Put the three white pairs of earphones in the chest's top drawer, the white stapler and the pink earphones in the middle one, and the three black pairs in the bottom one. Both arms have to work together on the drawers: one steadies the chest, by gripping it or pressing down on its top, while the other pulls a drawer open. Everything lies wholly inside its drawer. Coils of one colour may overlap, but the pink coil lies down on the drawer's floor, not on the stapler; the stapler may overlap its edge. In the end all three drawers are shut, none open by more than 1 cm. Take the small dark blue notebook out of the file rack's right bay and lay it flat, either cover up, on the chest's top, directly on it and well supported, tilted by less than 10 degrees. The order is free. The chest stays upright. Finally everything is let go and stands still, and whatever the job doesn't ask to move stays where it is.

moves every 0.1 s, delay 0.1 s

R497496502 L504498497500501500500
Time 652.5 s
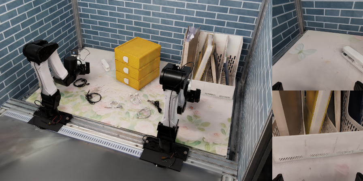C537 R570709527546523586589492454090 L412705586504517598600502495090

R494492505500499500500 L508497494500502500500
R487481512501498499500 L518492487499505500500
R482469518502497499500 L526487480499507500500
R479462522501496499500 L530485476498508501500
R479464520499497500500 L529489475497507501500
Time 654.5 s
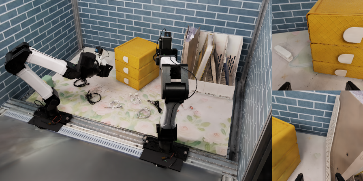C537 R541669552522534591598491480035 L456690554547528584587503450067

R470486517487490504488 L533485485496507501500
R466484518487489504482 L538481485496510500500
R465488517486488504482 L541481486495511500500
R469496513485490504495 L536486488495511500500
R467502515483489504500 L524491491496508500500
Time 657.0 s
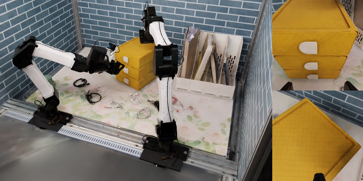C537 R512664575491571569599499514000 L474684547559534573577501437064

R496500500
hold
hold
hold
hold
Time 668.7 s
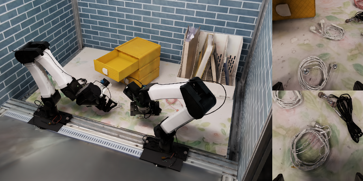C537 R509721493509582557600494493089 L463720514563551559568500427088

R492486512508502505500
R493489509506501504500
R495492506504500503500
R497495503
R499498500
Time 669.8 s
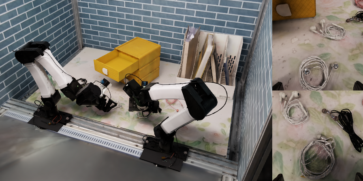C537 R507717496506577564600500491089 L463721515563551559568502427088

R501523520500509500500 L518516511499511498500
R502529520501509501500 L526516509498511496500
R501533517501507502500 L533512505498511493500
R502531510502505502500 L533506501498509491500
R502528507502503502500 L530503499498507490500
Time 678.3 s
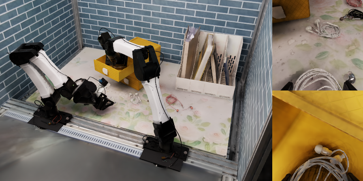C537 R473693562514577563598497483069 L462720514569550552559501420062

R499501501499498503511
R499502501499498503500
R500499501499498502500
R500495501
R500486500
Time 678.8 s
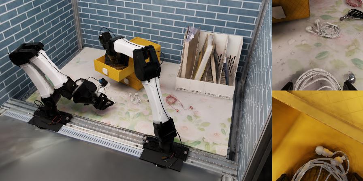C537 R473693562511577563599499484081 L462720514569550552559501420062

R500476500
R500464500
R500459500
R501466498497500498500
R502479497495500496500
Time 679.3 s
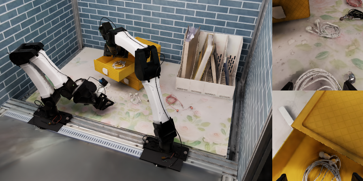C537 R472676563507574567599504484081 L462720514569550552559501420062

R503500495492500494500
R504511494491500494500
R503517495491500494500
R502516497493500495500
R500516499495500496500
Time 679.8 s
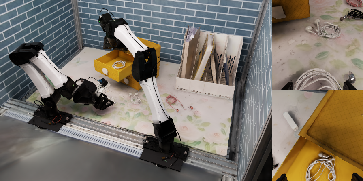C537 R473668562508575566599503484081 L462720514569550552559501420062

R500516500496500497500
R499515501496500497500
R499514501496500497500
R499512501497500498500
R499508501
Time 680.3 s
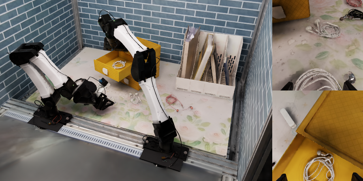C537 R473671562510577563599500484081 L462720514569550552559501420062

R500503500
hold
hold
R502500498 L500496499
R504499496 L499491499
R510493489500498500500 L498479497501499499490
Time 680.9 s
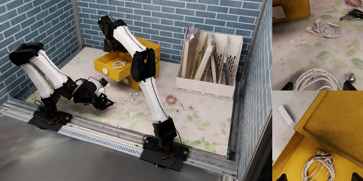C537 R473673562511578561599498484081 L461720514569550552559501420062

R516483483502497502500 L499467495502499497490
R523469477505496504500 L500456494503499496490
R526459475508496506500 L499452494503498496490
R523460478509496507500 L496457496503498498490
R522468477507494506500 L494459498504497500490
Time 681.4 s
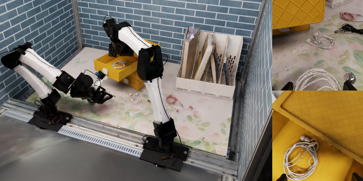C537 R482674553512581558599494488081 L461706513573545552559498419062

R522477476506493505500 L494459499504497500490
R523482473505492504500 L495456499504497499490
R523483472506491504500 L496453501504497498490
R521483473507491505500 L497452504504496498490
R520486473507490505500 L498452505505496498490
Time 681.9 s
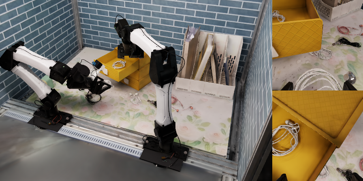C537 R493671541506581559600496495081 L460689512573541555561499421062

R517493476507489504500 L501452509505497498490
R515499477508489504500 L503453512504497498490
R512503479508489504500 L505454515504497498490
R507507483509488504500 L509456520504497499490
R504510487510488505500 L513461522504499501490
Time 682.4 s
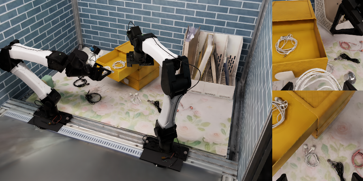C537 R502675529499580560600498505081 L461671517572535561565497424062

R501513489511488505500 L516465522503500501490
R497517493511489505500 L520469523
R494518496512489505500 L523471524501503501490
R492519499512490505500 L525473526500503501490
R490521502513491505500 L528474527499503500490
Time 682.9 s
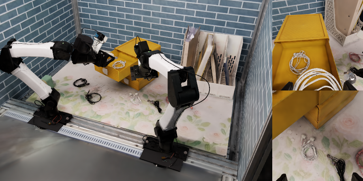C537 R505689522491578562599498517081 L465661530566535567571501429062

R488521504514491505500 L529477528498503500490
R487522506514492506500 L530480530498503500490
R485520508514493506500 L530485531497503501490
R484517511514493506500 L529490532496503502490
R483515513514494506500 L528493531496503502490
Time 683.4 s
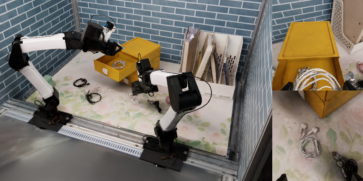C537 R505708518486576564597498524081 L473655545562539568574501433062

R480518513514493506500 L524502531494502505490
R479522512513493506500 L521510530492501507490
R481513512512494506500 L517511522492501506490
R484497514512496506500 L509522514490501507490
R486482515512497507500 L502530507488500508490
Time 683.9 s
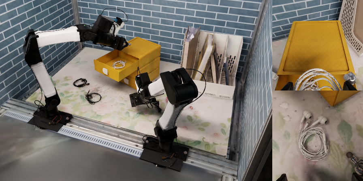C537 R502723518481573566595497530081 L479659559555550567576501436062

R488480513510498506500 L501522503491500506490
R490485508507498504500 L498526498491499505490
R492488505506498504500 L496529494492499504490
R492489505505498503500 L497524494493499502490
R494490504504499503500 L497530494494500502490
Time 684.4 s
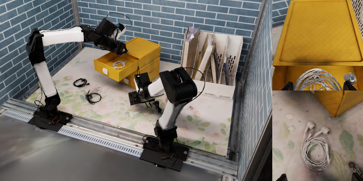C537 R500720521478568570595499531081 L477671560548562562577503437062

R496493502503499502500 L499528495496500499490
R498495501 L502530497498500498490
R499496501 L505525499499500496490
L509514501501500493490
L510508502502500492490
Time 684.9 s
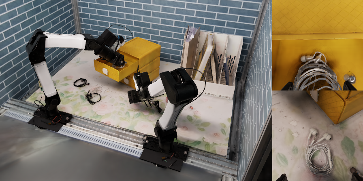C537 R499718522476565572595500532081 L474686558543569558577505437062

L510503502502500492490
L510499502502500493490
L509498501501501494490
L507498500500501495490
L506497499499501496528
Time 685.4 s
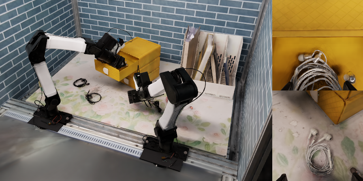C537 R499718522476565572595500532081 L475689559545566560578503437062

L506497498499501497528
L505497498499501497524
L505497499499501497500
L505493499
L504490499
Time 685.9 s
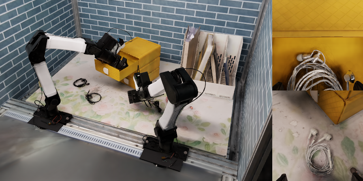C537 R499718522476565572595500532081 L475689559546566559578502437088

L503477500
L503465501
L500452501500499499500
L496449500498498501500
L492464498497498503500
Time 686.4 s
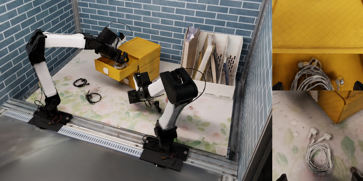C537 R499718522476565572595500532081 L477679559549564559577500437088

L481472499494496506500
L471481500491495510500
L474487500491495509500
L469493502490495509500
L462506502488495511500
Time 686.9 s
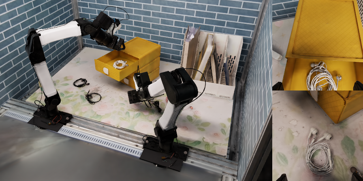C537 R499718522476565572595500532081 L471663560545566559581498441088

L461508504488495511500
L459507505490495509500
L459508505492496507500
L455509506492496507500
L466506502495499505500
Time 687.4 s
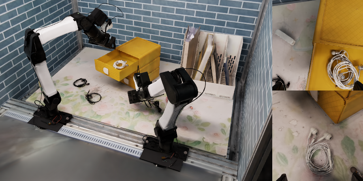C537 R499718522476565572595500532081 L457666565534577555586498450088

L467510501496500505500
L467515502496501505500
L459518507496499505500
L469511506498500504500
L472510505500501502500
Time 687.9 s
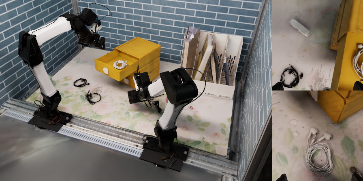C537 R499718522476565572595500532081 L441670569527580553590499457088

L472510507501501501500
L467512509502499501500
L475506509
L482503508504501500500
L487502508504502499500
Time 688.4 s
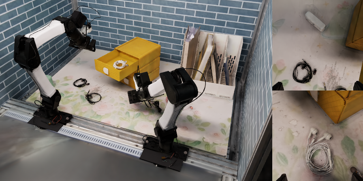C537 R499718522476565572595500532081 L428674572523581554592500462088

L486503507504501499500
L488502506504501499500
L492501505504502500500
L494500504504502500500
L495500504503502500500
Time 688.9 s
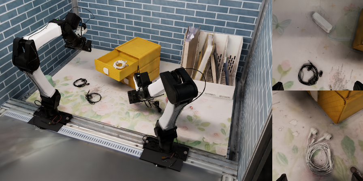C537 R499718522476565572595500532081 L422676574522579557593499464088

L494501504503501500500
L493500504503501500500
L494501503503501500500
L497499502502502500500
L500498502502503500500
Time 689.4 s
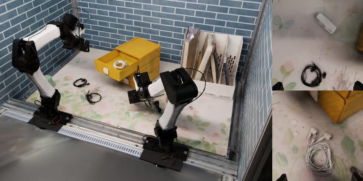C537 R499718522476565572595500532081 L419677575522578559594500466088

L502498501502503501500
L502498501502503501500
L501499501
hold
hold
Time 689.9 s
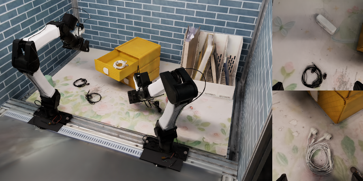C537 R499718522476565572595500532081 L419677576522577559594500465088

hold
hold
hold
hold
hold
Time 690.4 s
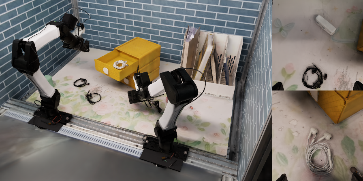C537 R499718522476565572595500532081 L419677576523577560593501463088

R499504502
R498508505
R496517512
R495525519
R494527523
R491522525503499501500
R491514525506499502500
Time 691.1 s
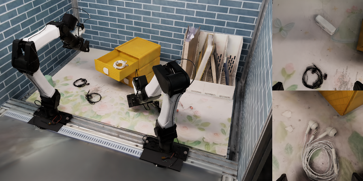C537 R498729524478570568595499532081 L419677576523577560593501463088

R491509524507499503500
R494504520506500503500
R497506512504500501500
R499506506
R500507502
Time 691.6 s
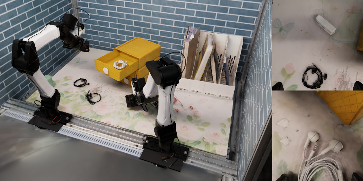C537 R495732531476564573595500532081 L419677576523577560593501463088

R501507500
R501507500
R501507500
R501507499
R501507499498500499460
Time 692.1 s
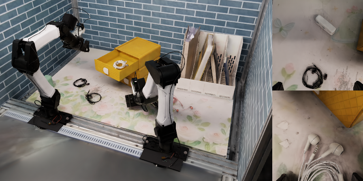C537 R495732532475563573595500532081 L419677576523577560593501463088

R502507498497500499460
R502507497497500499460
R503507497497500499460
R502507496497500499460
R502507496497500499460
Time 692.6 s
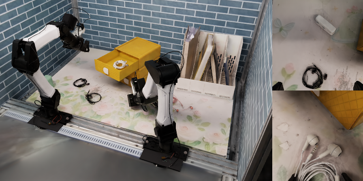C537 R495732532475563574595500532054 L419677576523577560593501463088

R502504495497500499490
R503501494497500499490
R504494491497500499490
R505487487497500499490
R507477481
R507468478
R507466478
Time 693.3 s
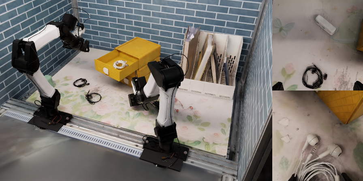C537 R496729528476566571595500532054 L419677576523577560593501463088

R507469479
R506480481
R504487484
R501492490
R499494494
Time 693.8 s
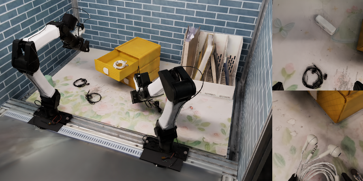C537 R499720522476566571595500532054 L419677576523577560593501463088

R498493498
R497490500504500502490
R497489502505500502490
R496488502505500502490
R497489503505500502490
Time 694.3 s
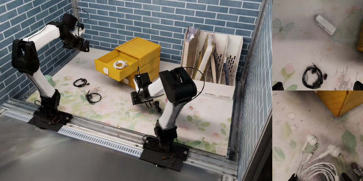C537 R500721520477568569595499533054 L419677576523577560593501463088

R498491503504501502490
R500495504503501501490
R500497503
R500498502
hold
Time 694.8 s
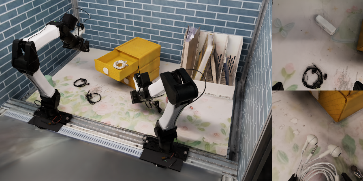C537 R499719521476565572595500532054 L419677576523577560593501463088

hold
hold
R499496498
R498492495
R495481487500501500490
R493474481500502500490
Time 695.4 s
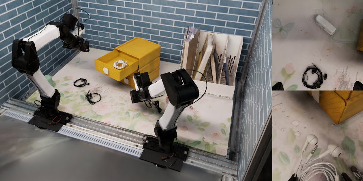C537 R498717520475564573595500533054 L419677576523577560593501463088

R490462472499504500490
R490455468499506500490
R490451464498508499490
R493454462497511497490
R494457466495513496490
